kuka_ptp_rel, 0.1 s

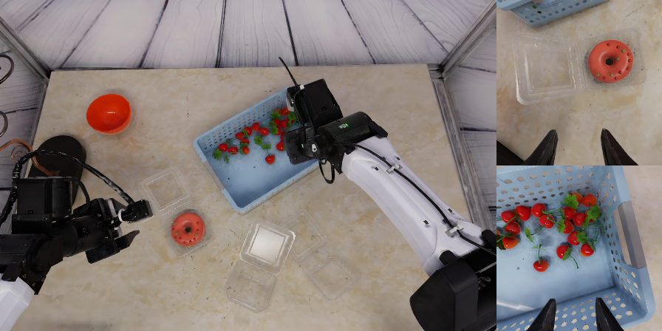R joints 25 120 101 -48 5 5, 465 -121 117, 42 7 -91, 29 -95 6, 35. L joints -1 76 52 -44 21 67, 290 242 125, 35 -36 -86, -91 -35 -22, 42. Camera 156 7 761, 37 -1 -93, -2 -100 0

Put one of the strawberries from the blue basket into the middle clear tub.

R: PTP_REL {A1 0.33, A2 1.61, A3 2.41, A4 -1.70, A5 -0.11, A6 -0.11}
L: PTP_REL {A1 1.03, A2 0.68, A3 0.72, A4 -1.06, A5 0.92, A6 2.92}
L: GRIP(41.1)
